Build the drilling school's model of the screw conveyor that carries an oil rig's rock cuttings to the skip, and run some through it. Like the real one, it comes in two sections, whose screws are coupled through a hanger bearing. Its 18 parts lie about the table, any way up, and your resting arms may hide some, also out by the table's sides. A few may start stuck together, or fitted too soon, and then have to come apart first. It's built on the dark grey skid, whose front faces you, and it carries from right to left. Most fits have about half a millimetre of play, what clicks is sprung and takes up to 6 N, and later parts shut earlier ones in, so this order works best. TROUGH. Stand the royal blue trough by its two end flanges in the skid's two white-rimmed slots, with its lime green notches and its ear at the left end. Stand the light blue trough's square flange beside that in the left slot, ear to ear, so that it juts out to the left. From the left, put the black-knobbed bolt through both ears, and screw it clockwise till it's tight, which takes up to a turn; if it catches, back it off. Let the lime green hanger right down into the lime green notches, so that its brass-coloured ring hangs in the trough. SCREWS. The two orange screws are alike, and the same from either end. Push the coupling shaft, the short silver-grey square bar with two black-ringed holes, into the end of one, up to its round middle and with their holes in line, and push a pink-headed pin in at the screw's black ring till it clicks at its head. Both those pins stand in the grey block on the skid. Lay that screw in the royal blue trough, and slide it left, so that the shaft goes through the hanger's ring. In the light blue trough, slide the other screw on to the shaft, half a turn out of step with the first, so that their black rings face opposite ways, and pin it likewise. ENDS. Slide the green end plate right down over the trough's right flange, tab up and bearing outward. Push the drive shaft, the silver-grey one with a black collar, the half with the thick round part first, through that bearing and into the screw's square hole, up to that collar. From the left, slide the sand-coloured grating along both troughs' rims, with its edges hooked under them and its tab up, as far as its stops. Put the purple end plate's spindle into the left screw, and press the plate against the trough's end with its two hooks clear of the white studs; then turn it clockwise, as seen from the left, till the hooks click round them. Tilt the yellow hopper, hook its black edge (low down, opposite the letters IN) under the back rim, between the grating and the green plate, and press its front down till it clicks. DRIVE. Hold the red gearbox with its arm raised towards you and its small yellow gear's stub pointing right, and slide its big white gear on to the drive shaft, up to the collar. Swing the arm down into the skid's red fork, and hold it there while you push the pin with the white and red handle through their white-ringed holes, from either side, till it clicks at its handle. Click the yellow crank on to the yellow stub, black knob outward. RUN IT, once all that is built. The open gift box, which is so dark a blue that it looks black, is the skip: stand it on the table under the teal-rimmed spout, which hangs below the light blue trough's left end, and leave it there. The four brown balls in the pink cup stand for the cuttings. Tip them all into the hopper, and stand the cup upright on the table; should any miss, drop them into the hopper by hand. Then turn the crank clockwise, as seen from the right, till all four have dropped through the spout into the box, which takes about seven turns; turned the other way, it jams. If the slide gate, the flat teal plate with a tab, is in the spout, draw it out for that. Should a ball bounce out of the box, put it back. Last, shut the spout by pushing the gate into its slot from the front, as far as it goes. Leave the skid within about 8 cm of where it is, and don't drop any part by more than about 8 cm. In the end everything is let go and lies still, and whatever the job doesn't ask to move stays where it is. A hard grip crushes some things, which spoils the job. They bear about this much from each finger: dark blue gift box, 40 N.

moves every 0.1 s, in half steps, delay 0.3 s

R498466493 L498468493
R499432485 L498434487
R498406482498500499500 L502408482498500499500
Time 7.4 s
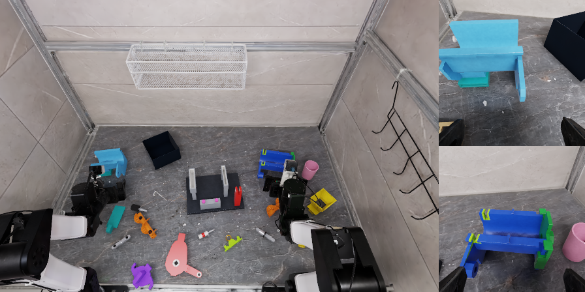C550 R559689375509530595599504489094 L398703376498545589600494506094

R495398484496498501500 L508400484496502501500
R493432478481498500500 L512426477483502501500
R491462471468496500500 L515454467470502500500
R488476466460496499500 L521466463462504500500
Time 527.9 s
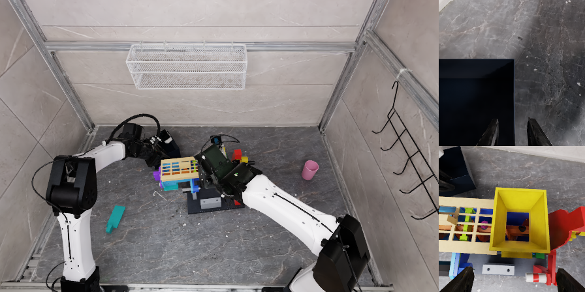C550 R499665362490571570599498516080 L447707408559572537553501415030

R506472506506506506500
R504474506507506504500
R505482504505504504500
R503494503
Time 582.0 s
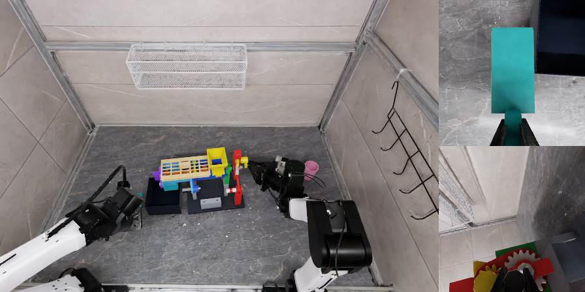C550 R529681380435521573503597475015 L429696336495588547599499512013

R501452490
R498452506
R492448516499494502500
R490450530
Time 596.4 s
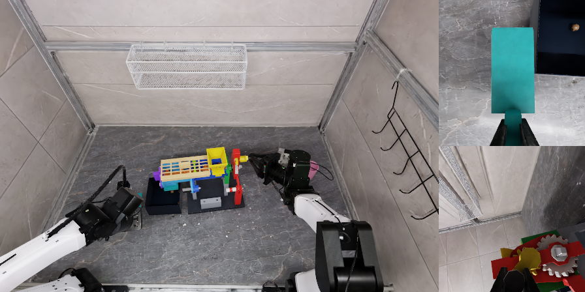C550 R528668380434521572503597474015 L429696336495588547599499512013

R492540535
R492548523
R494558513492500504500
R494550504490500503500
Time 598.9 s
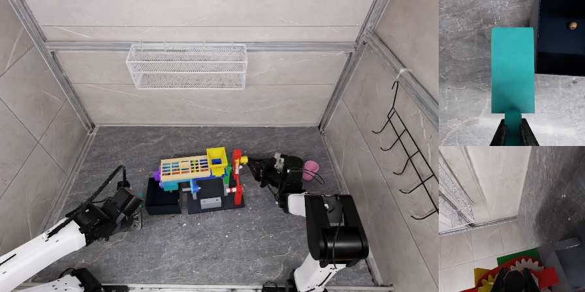C550 R528682384435521573503597475015 L429696336495588547599499512013

hold
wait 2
R500500500500500500525
R500500500500500500525
R501498503502502501515
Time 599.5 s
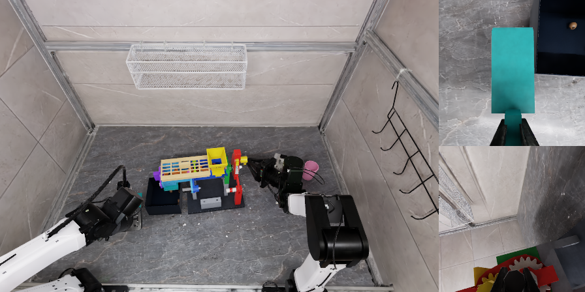C550 R528682384434521572502596474015 L429696336495588547599499512013

R502494505
R502494505
R504494506
R504494506
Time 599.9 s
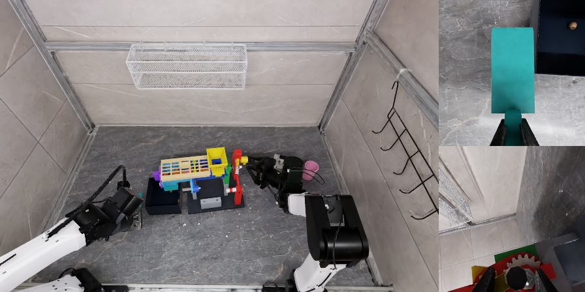C550 R528683383433522571502596472039 L429696336495588547599499512013

R504494506
R503496503
hold
hold
hold
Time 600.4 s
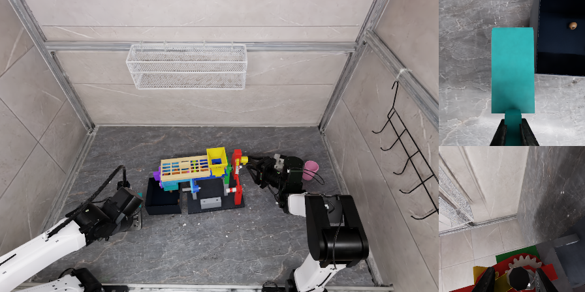C550 R528682384434521572502596473039 L429696336495588547599499512013

hold
R511498487 L529500495501496504490
R524494472 L557498488503492510490
R533488460 L582496484504488514490
R528486467 L560490491505484510490
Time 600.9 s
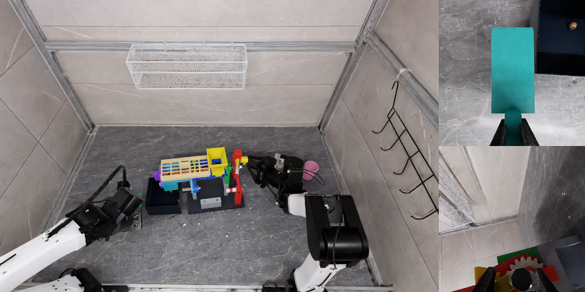C550 R528682384434521572502597474039 L429696336495588547599499512013

R507492456501494492500 L549490498508478509490
R488502441498490487500 L549492498508478509490
R480506428496488482500 L567498495505484510490
R481506443497490484500 L553498495506488508490
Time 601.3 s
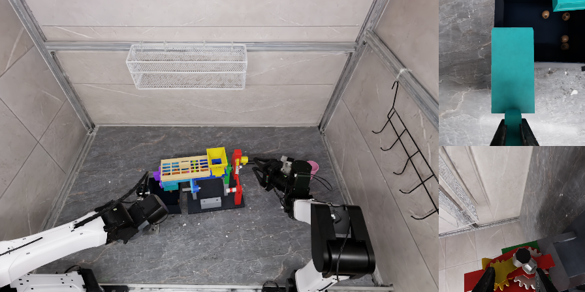C550 R533679380436519574501597475039 L443696333492588547599503511013

R470514439496490480500 L532500505503490503490
R458524431494490475500 L516502514503494499490
R453526422493490470500 L521506520501500498490
R454522423495492466500 L525508521499504496490
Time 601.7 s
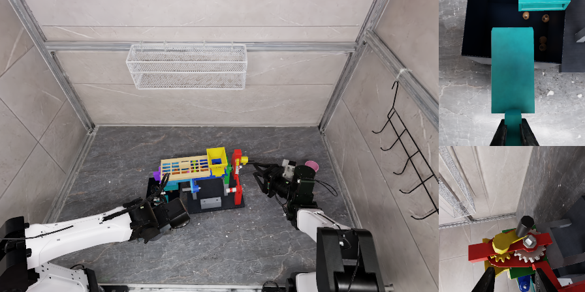C550 R532676371435522573508597478039 L454696333488587548599505516013

R458528424493494466500 L528508524498506493490
R463536424491496465500 L527508520497510490490
R465542423490498463500 L521506513498508495490
R468546426490498463500 L514506507497506497490
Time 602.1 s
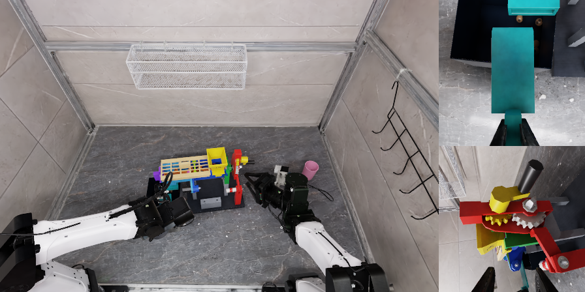C550 R523675359433527569521596482039 L457697335490587549599502517013

R475548432490500463500 L508506503
R483550444491502465500 L504506501
R490550454489504469500 L502506501
R499546466492506474500 L502506501
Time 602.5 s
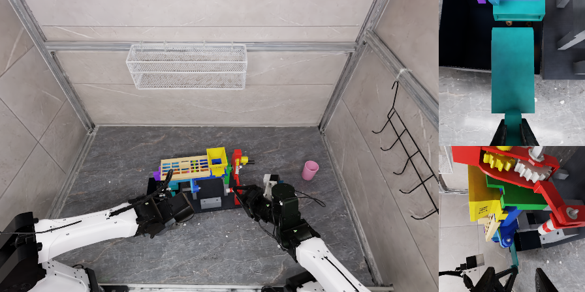C550 R514675348433534566533593485039 L459697337494587549599499514013

R502542475493506477500 L502504501
R503538480494506481500
R502534482495504484500
R505528487496504488500
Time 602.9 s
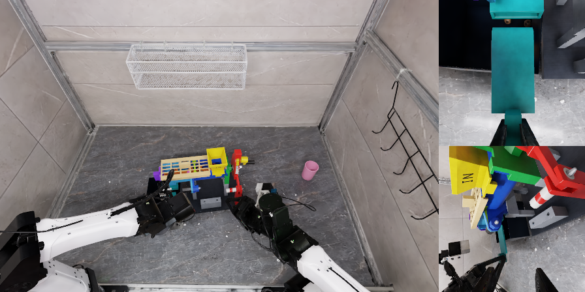C550 R509679339437544564545588485039 L460698337494588548599499513013

R506526489495504490500
R504524489497504490500
R501524485495502490500
R499524485495500490500
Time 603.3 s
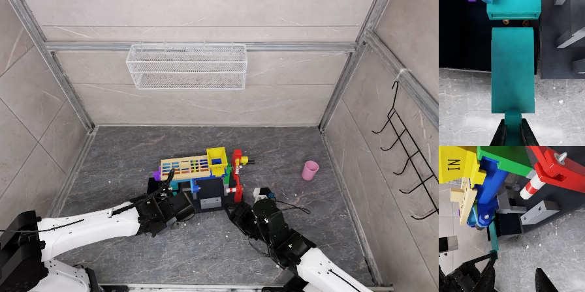C550 R508682336439547564550585484039 L460698337495588548599499513013

R501520490496502492500
R504518493496502492500
R506516496496502494500
R505512498496502494500
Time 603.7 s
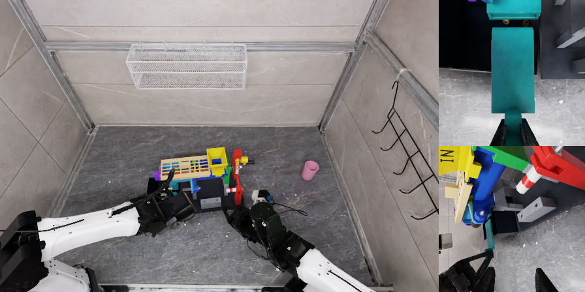C550 R507684335441549564552584484039 L460698338495588548599499513013

R503512497496502494500
R503510497495502496500
R503510497
R503508499
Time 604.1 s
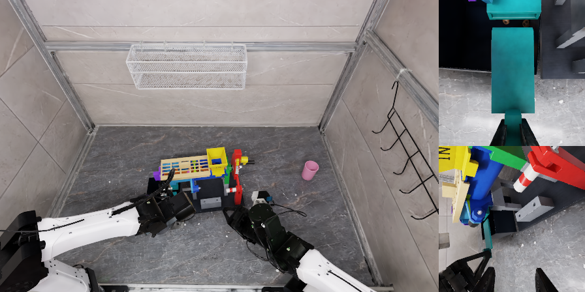C550 R507685334442550564553583484039 L460698338495588548599499513013

R503504499
hold
hold
hold
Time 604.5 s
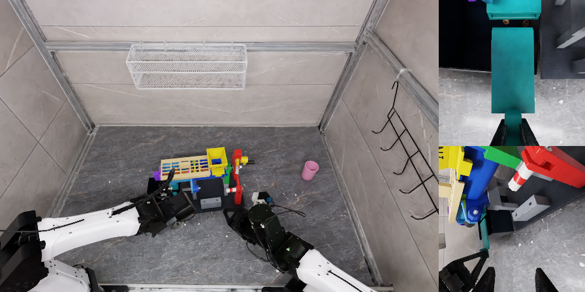C550 R508686334443551564554582483039 L460698338495588548599499513013

R499496502
R497496501
R497496501
R497496501
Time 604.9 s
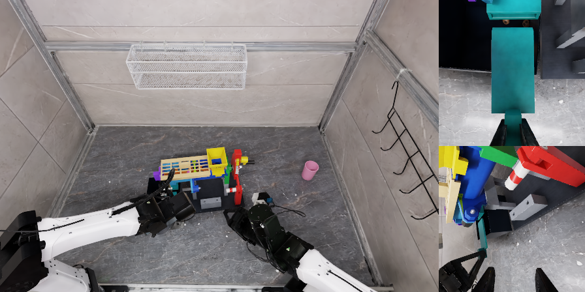C550 R508687334443553563555582482039 L460698338495588548599499513013

R499494502
R499494502
R499494502 L501500503
R497494501 L502498505497502501490
R497494501 L502496507
R497494501 L501496509
R499496502 L497500508498502499490
R499496502 L496502505
L499504504
hold
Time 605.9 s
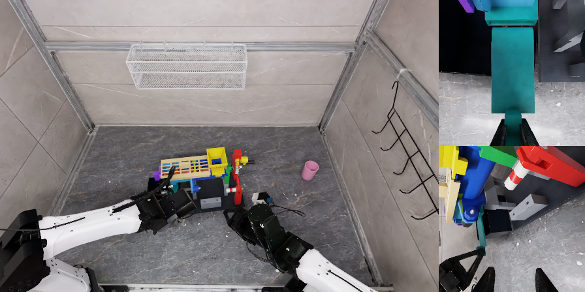C550 R508687334443553563555582482039 L461697339495588548599498513013

hold
hold
L503502499
L504504501
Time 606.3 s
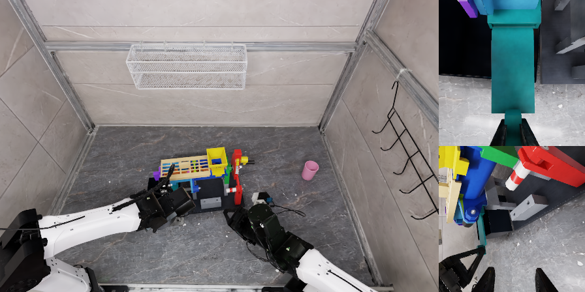C550 R508686334443552563555582482039 L460697340495588547599499514013

L502504505
L504502508
L502498511
L504496512
